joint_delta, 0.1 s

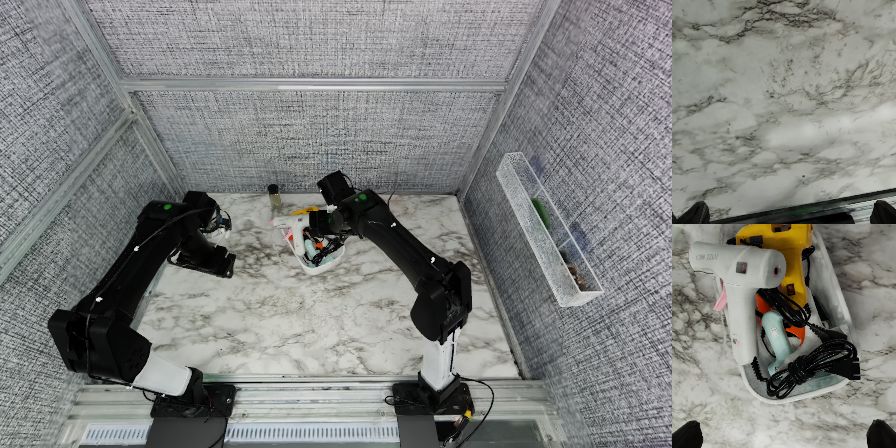R joints 35 108 108 -57 1 26, 394 -38 229, 45 28 -85, 20 -96 -21, 83. L joints -8 88 88 -85 0 7, 273 263 206, 9 -1 -100, -26 -97 -1, 86. Camera -126 -52 881, 63 -1 -77, -1 -100 0

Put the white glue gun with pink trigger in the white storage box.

R492424432572489420505 L500500500500500500501
